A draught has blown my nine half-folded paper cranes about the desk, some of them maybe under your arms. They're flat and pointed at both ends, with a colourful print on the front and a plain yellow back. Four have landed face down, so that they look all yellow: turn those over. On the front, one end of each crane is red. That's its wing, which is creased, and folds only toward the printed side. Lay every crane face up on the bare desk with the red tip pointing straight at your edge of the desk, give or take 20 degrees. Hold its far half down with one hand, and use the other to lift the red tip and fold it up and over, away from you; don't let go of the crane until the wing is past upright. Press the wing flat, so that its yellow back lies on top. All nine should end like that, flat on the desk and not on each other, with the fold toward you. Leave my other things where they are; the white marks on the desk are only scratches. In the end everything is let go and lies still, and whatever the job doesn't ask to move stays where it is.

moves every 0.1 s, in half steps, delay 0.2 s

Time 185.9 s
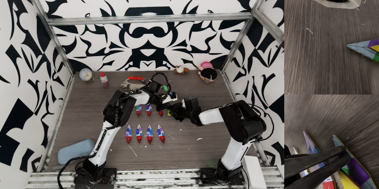C553 R541715379441561553545579459034 L547718387577564501500501400002

R515560477490502494500 L506482500
R515562475488504491500 L516456507
R517564475486504491500 L524440511
R517560475486504489500 L521414513
R517556475484506489500 L521386519506504490500
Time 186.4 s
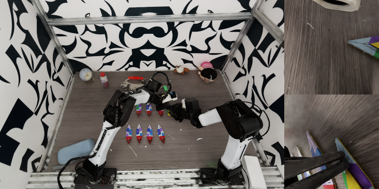C553 R540716380439557555543582462034 L545718387573568500502497400002

R517556475482506489500 L521390517511506486500
R513530483482506489500 L499388522513506485500
R508504490482506489500 L479382527517506481500
R513480487484506489500 L456386538521508479500
R515458485488506491500 L442396543523508477500
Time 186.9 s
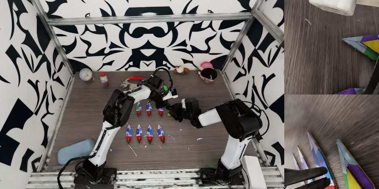C553 R540716380439558554544582462034 L543713386568573495504489401002

R515446485492504494500 L440416533519510477500
R503456482492504496500 L443440523517514479500
R493472476492504496500 L449448522517516479500
R487488469490504494500 L451448524519516477500
R472500459490506496500 L461456524521516477500
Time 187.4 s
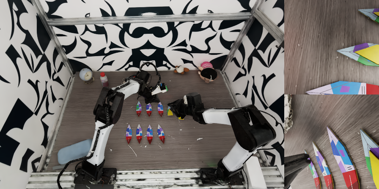C553 R542704379442561554545579459034 L524709392568573498508490401002

R464506454494506498500 L475464521521516477500
R470510463496508498500 L495462518523516477500
R483528469494510498500 L523460517523514477500
R495536482496510498500 L539460518521514477500
R497538486498510500500 L547458522521512475500
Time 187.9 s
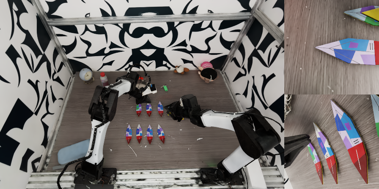C553 R535703371442563551547577458034 L513713393568573496506489401002

R495538488500508500500 L547458524521510477500
R496534492500506500500 L545460522521510477500
R498532494500506500500 L545464520519510479500
R500532498 L543468518517510479500
R500536496 L543468520515510479500
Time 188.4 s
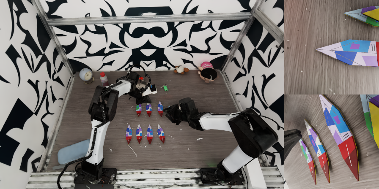C553 R534706370443564552547577457034 L514713393569572498505492400002

R500540494 L543472518515508479500
R502536494 L543474518513508481500
R500528494 L541474518513508481500
R500522494 L537474518513508481500
R502522494 L535472520513508481500
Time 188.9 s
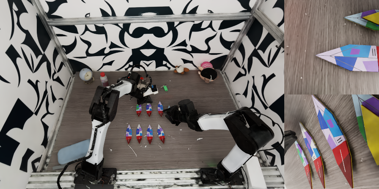C553 R534710370443563553546577457034 L516713394569572498504493400002

R502522492 L535472520513508481500
R502524490 L533472518513508481500
R502520492 L531474517511508482500
R500510496 L525472515511506484500
L517476515509504488500
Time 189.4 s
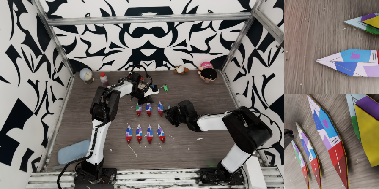C553 R534712369444564553546577456034 L518713394572569498503495400002

L510484508506502494500
L504490504
L500496502
hold
hold
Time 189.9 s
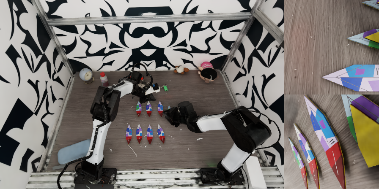C553 R534712369444563554545577456034 L521710396576565499501499400002

R500506500 L522502501
R498512504 L546506504
R498516504 L556516505
R496516506 L554530503
R494510506 L526548503496496506500
R492508508 L506556510498494506500
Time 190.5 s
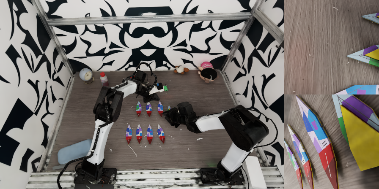C553 R534715369445565553546576454034 L530709395577564498497499400002

R494502508 L495544514500492506500
R496498506 L491530516502492506500
R496494506 L489520512502494506500
R498494506 L488520509502494506500
R498496504 L488520507502494506500
